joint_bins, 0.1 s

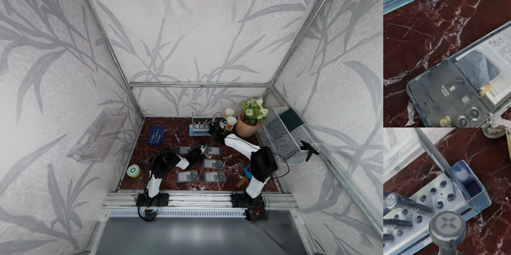R joints 30 104 77 -19 26 57, 456 -123 167, 76 -6 -64, -41 -81 -41, 14. L joints -49 116 46 35 -9 -5, 334 -33 22, 65 -51 -56, -62 -78 -1, 4. Camera -111 53 895, 63 1 -77, 1 -100 0

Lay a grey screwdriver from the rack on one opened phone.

126 133 138 109 115 150 20 128 128 128 128 128 128 10
